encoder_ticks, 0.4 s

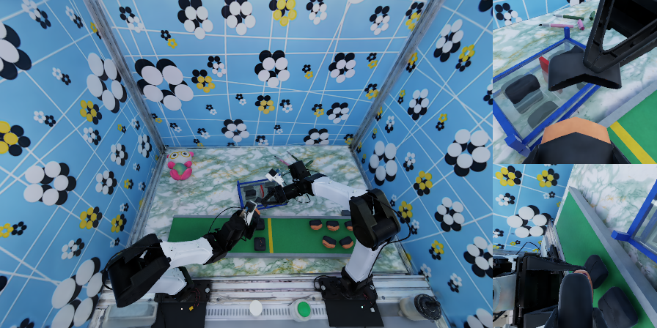R joints 24 105 68 -27 -65 9, 296 -14 147, -18 91 -38, 39 -29 -87, 24. L joints -53 76 22 30 -17 -7, 253 42 111, 74 -52 -42, -58 -81 -2, 52. Camera -112 64 893, 63 0 -77, -1 -100 -1
2319,3246,2824,1735,1313,2147,24,1441,2917,2295,2389,1850,1972,52

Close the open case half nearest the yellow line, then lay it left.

2319,3249,2821,1745,1315,2155,11,1442,2932,2332,2379,1852,1970,38
